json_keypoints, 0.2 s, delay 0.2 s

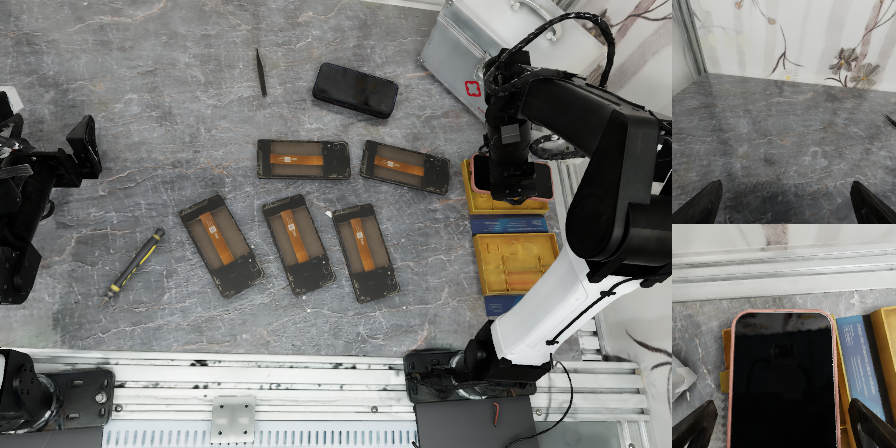R 325 -428 44, -7 -52 -85, -99 13 0, 93. L 366 294 98, 97 -7 -23, -5 -99 10, 94. Camera -8 10 707, 34 -17 -93, -6 -99 15
{"right": {"points": [332.9, -366.1, 146.5, 380.8, -435.9, 44.3, 268.7, -420.7, 44.0]}, "left": {"points": [249.8, 302.9, 126.3, 363.4, 237.9, 104.0, 368.9, 350.8, 92.4]}}

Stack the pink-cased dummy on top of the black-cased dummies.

{"right": {"points": [332.4, -366.7, 146.5, 359.9, -433.2, 43.8, 287.7, -423.1, 43.8]}, "left": {"points": [249.9, 302.9, 126.5, 363.5, 237.9, 104.3, 369.0, 350.7, 92.7]}}
